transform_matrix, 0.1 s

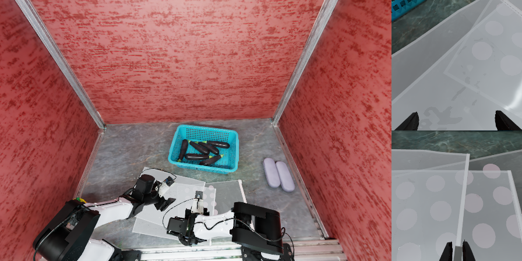R 193 -39 24, 72 -13 -68, -16 -99 2, 8. L 261 102 19, 38 -58 -72, -83 -56 1, 73. Camera -62 -28 881, 64 -1 -77, -4 -100 -1
right matrix: 0.669 -0.165 0.724 0.193 -0.098 -0.986 -0.133 -0.039 0.736 0.018 -0.676 0.024; gripper: 0.008
left matrix: 0.404 -0.830 0.384 0.261 -0.595 -0.557 -0.579 0.102 0.695 0.006 -0.719 0.019; gripper: 0.073

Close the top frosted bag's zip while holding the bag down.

right matrix: 0.767 -0.180 0.616 0.142 -0.134 -0.984 -0.121 -0.031 0.627 0.010 -0.779 0.027; gripper: 0.004
left matrix: 0.428 -0.825 0.369 0.258 -0.615 -0.565 -0.550 0.108 0.663 0.008 -0.749 0.009
